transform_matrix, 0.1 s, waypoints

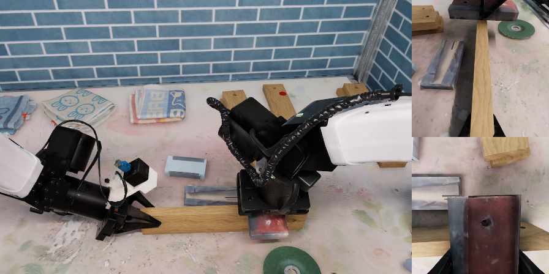R 247 -125 77, 37 -2 -93, 0 -100 2, 62. L 247 71 39, 3 -87 -48, -100 -3 0, 18. Camera -124 1 561, 75 -4 -66, -3 -100 3
right matrix: 0.930 0.000 0.367 0.247 0.009 -1.000 -0.022 -0.125 0.367 0.024 -0.930 0.077; gripper: 0.062
left matrix: 0.015 -1.000 0.027 0.247 -0.484 -0.031 -0.875 0.071 0.875 0.000 -0.484 0.039; gripper: 0.018

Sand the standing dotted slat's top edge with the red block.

right matrix: 0.939 0.032 0.343 0.246 0.044 -0.999 -0.027 -0.190 0.342 0.040 -0.939 0.067; gripper: 0.022
left matrix: 0.004 -1.000 0.026 0.248 -0.476 -0.025 -0.879 0.071 0.879 -0.009 -0.476 0.039; gripper: 0.000
